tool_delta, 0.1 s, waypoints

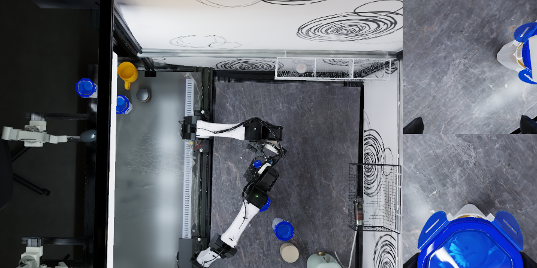R 240 1843 -136, 17 93 32, 88 0 -48, 86. L 252 1782 0, 29 93 -21, -59 0 -81, 94. Camera 2016, -1 100 2, 100 1 0

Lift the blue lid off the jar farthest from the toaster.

R494500472499504500497 L500500499499500500501
